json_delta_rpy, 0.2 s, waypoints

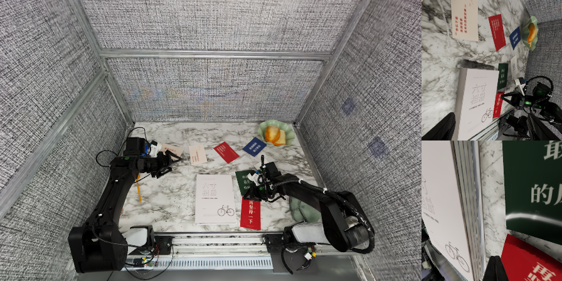R 191 -137 39, 2 64 -77, 0 -77 -64, 0. L 276 198 208, 39 -69 -61, 14 -61 78, 78. Camera -141 52 868, 64 -2 -77, -2 -100 2

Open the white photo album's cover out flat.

{"right": {"position": {"x": -5.6, "y": 24.1, "z": -4.0}, "rotation": {"roll": 1.6, "pitch": 0.0, "yaw": 0.3}}, "left": {"position": {"x": -12.3, "y": -15.8, "z": 18.0}, "rotation": {"roll": -6.4, "pitch": 4.4, "yaw": -3.0}, "grip": 0.83}}
